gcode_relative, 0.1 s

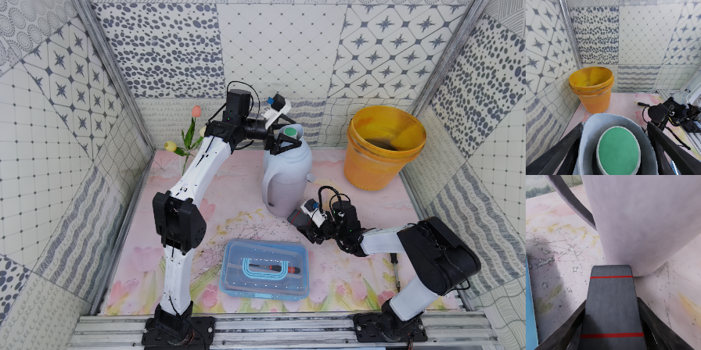R 327 -90 49, 52 64 -56, 77 -63 -1, 53. L 442 -33 371, 5 -98 -19, -100 -5 -1, 78. Camera -133 69 885, 63 -1 -77, -1 -100 0

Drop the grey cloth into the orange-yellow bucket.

T1 G91 G1 X-2.1 Y-1.1 Z9.5 A-0.6 B1.1 C0.0 S41.2
T2 G91 G1 X-1.2 Y-0.7 Z0.0 A0.0 B0.0 C0.0 S63.6
